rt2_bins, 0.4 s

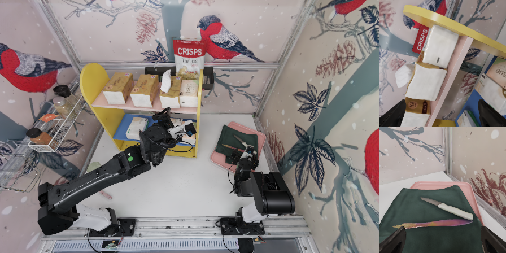R 343 -375 114, 89 -40 -21, -42 -91 -4, 94. L 314 11 432, 96 -24 -11, -19 -34 -92, 92. Camera -112 -53 899, 64 -1 -77, -1 -100 0

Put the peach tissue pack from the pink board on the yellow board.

0 128 128 128 128 128 128 0 144 92 115 170 123 114 0
